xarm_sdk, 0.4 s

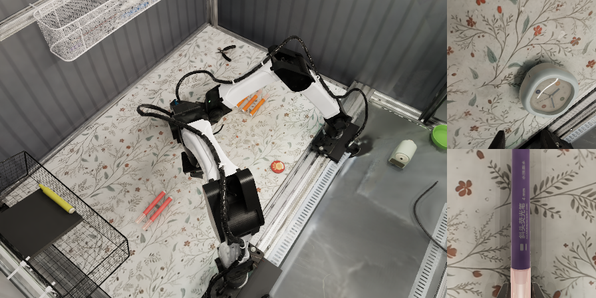R 419 -4 25, 52 -1 -85, 0 -100 1, 14. L 215 149 155, -12 -10 -99, -70 -70 16, 30. Camera -95 497 998, 32 -44 -84, -81 -59 0
right.set_servo_cartesian([418.6, -4.3, 24.6, 179.5, -31.5, 0.1])
right.set_gripper_position(124)
left.set_servo_cartesian([215.0, 148.7, 154.6, 171.0, 0.6, -45.0])
left.set_gripper_position(268)

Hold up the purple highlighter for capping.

right.set_servo_cartesian([416.0, -6.6, 15.6, 179.1, -31.1, 0.4])
right.set_gripper_position(257)
left.set_servo_cartesian([214.9, 148.6, 154.5, 171.0, 0.7, -45.0])
left.set_gripper_position(279)
